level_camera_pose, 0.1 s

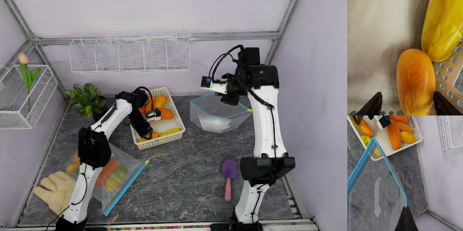R 168 535 544, -36 77 52, 19 -48 85, 1. L -145 819 553, 24 97 -8, 55 -20 -81, 68. Camera 875, 0 77 63, 100 1 0
R542634386464577552519452585001 L464705388524597492555480419068

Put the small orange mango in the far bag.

R542634386464577552519452585000 L465706389525597495555482419067
